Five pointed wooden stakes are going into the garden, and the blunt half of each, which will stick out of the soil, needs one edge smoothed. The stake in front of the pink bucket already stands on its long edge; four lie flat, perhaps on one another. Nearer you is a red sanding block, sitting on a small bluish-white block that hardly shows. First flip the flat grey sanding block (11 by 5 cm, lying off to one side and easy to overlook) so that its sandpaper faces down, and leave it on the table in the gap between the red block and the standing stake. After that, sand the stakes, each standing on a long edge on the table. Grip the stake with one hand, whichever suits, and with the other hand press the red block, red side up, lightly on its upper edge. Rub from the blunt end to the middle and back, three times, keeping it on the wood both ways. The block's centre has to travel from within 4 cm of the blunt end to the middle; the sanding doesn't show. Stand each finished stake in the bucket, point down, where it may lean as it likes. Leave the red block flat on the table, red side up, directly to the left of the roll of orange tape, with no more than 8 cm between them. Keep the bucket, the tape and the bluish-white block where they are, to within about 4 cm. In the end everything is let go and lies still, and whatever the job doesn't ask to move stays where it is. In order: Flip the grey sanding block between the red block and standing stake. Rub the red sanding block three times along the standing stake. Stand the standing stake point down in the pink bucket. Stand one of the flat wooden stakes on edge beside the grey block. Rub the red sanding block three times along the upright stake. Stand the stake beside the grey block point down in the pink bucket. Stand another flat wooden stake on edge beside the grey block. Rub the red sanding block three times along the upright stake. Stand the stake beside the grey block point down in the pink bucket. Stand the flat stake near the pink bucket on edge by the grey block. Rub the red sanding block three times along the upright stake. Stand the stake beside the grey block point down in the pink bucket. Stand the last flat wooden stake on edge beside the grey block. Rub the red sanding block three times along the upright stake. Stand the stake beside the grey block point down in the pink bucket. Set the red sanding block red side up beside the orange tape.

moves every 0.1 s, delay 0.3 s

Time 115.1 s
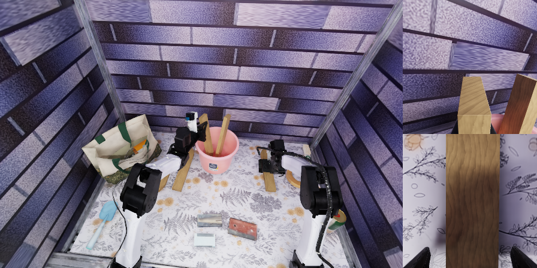C545 R592719399504591541599500489079 L508659429553494585581475447018

hold
hold
hold
L500498500
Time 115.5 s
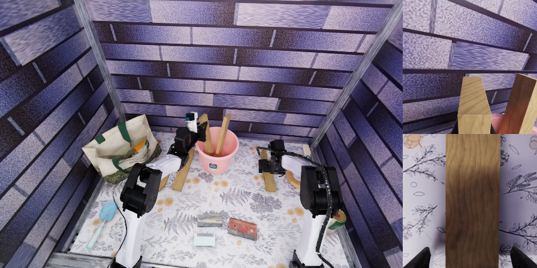C545 R592719398504591540599500489079 L508660429553494585581475447018

L500498500
hold
R500499499500500500460 L500498500500500500514
R500499499500500500460
R500495497499500500468 L500498500500500500528
R499491494499500500482 L500499500500500500516
R500483491499499500482 L499499499500500500532
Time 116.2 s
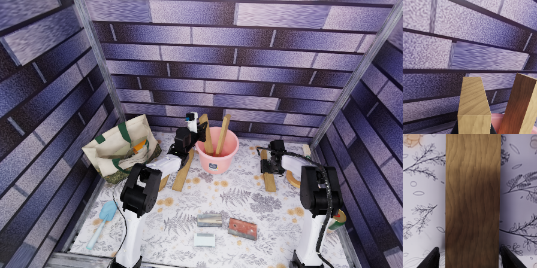C545 R592719398504591540599500489054 L508659429553494585581475447024

R500474487499499500482 L499498498500500500525
R500465484501495499490 L496497493500500500513
R498458485504492498490 L493495488
R497454488509487497490 L488492478
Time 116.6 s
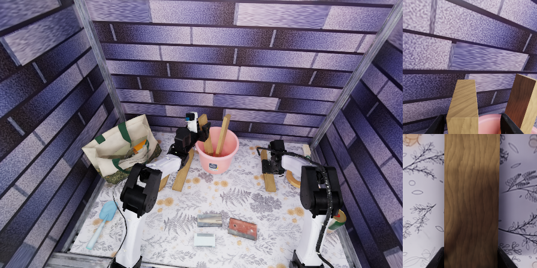C545 R592719397505592539599500490048 L508659429553494585581475447063

R497455490512483496490 L483483471502501499500
R496461489514479495490 L480476464502503499500
R497465490515476494490 L480475460501504499500
R497467491516475494490 L484480459498507499500
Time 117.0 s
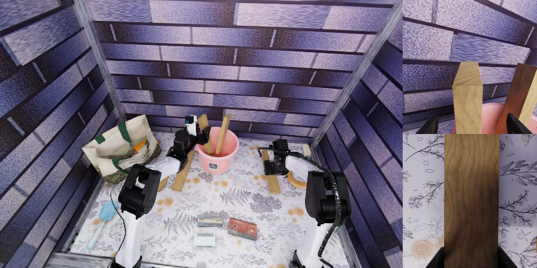C545 R591711391504592539600497498048 L506663426553498585582474448069

R497466492517474493490 L489487459495510500500
R495466492518474494490 L494494462492513500500
R495466492518473494490 L498502463488515501500
R494466491518473494490 L500505464486516501500
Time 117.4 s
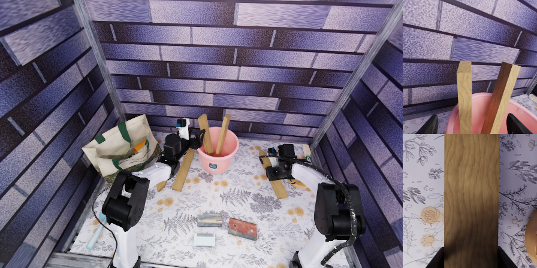C545 R590706383499589545598491519048 L499657414556497583579473445069

R494467491518473494490 L502507464485517502500
R493468489517472494490 L502507463484517502500
R493468489517472494490 L502508462484517501500
R492469488517473494490 L502510461484517501500
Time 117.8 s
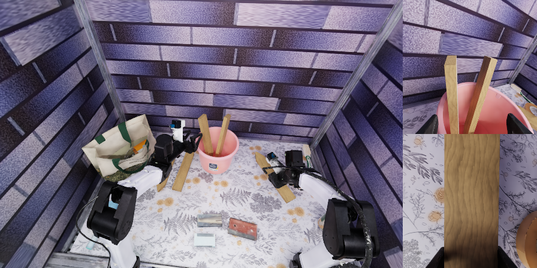C545 R590702375492585552589483541048 L497654404566503575572469438069

R491470486516473495490 L501511461484517501500
R486470484515473495490 L501512461484517502500
R483470482514474495490 L501512460484517501500
R475470480513474495490 L501513459484518501500
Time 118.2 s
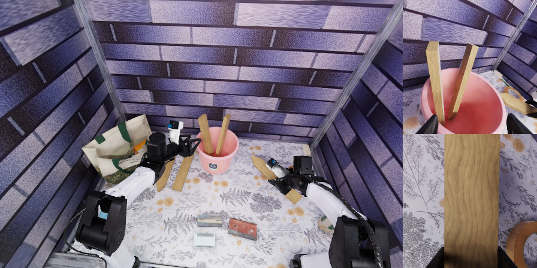C545 R589697369484580557575472560048 L496653395577511563562462431069

R470471479513475495490 L501513459485518502500
R464470480512476495490 L500513459486518502500
R458470480512476495490 L500511459487518502500
R468476486510483497490 L500506468490514501500
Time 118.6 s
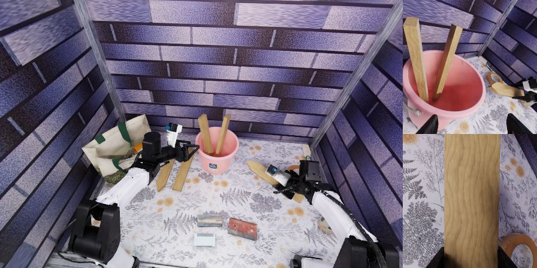C545 R585691363476576561558461572048 L495654385585519549552453428069

R468477489510484497490 L500503469492513501500
R465477491510485496490 L500501469492513500500
R466478492509486497490 L500498472494512500500
R466476495511487497490 L500498472494512500500
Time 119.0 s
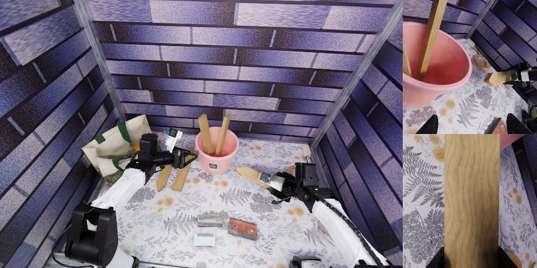C545 R575684358467572561538451578048 L494658376590526535543445429069

R466474498512488497490 L500499471494513500500
R463473500513488497490 L499500470494512500500
R461470503514488497490 L498501470493512499500
R459467507515488498490 L499502470493512499500
